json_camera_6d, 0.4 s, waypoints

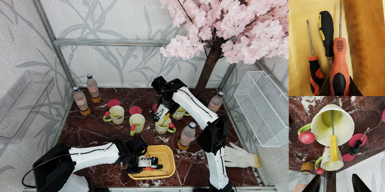R 136 73 880, 14 41 90, -73 -57 37, 50. L -19 369 801, 35 65 68, -8 74 -67, 25. Camera 886, 2 -67 -74
{"right": {"position": [0.136, 0.073, 0.880], "rotation": [-0.670, 0.711, -0.215, -0.729, -0.574, 0.373], "gripper": 0.050}, "left": {"position": [-0.019, 0.369, 0.801], "rotation": [0.934, -0.178, -0.309, -0.079, 0.742, -0.666], "gripper": 0.025}}

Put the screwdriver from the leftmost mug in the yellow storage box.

{"right": {"position": [0.140, 0.082, 0.900], "rotation": [-0.672, 0.713, -0.199, -0.720, -0.565, 0.403], "gripper": 0.051}, "left": {"position": [-0.018, 0.378, 0.805], "rotation": [0.928, -0.189, -0.322, -0.080, 0.742, -0.665], "gripper": 0.000}}
